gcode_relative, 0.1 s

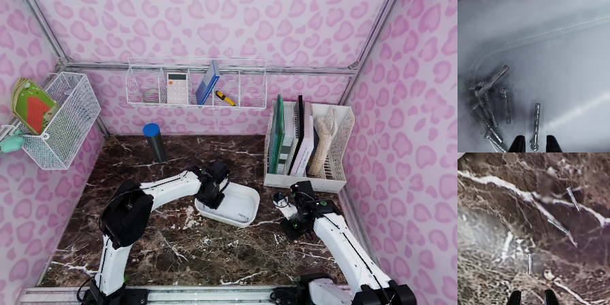R 201 -268 93, 20 9 -98, 50 -86 3, 18. L 334 6 34, 19 -10 -98, -53 -85 -2, 18. Camera -107 -46 876, 64 -1 -77, -1 -100 1

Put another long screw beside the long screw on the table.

T1 G91 G1 X0.0 Y0.0 Z0.0 A0.0 B0.0 C0.0 S18.8
T2 G91 G1 X0.1 Y-0.1 Z-1.7 A0.1 B-0.1 C0.0 S18.6
